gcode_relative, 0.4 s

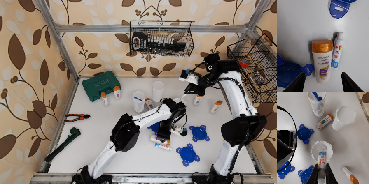R 390 -189 259, 17 52 -83, 95 -31 0, 13. L 226 -70 63, -17 3 -98, -95 25 18, 63. Camera -119 61 887, 63 1 -78, 0 -100 -1

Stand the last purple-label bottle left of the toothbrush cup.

T1 G91 G1 X0.0 Y0.0 Z0.0 A0.0 B0.0 C0.0 S8.8
T2 G91 G1 X0.0 Y0.0 Z0.0 A-0.1 B0.1 C-0.1 S62.8
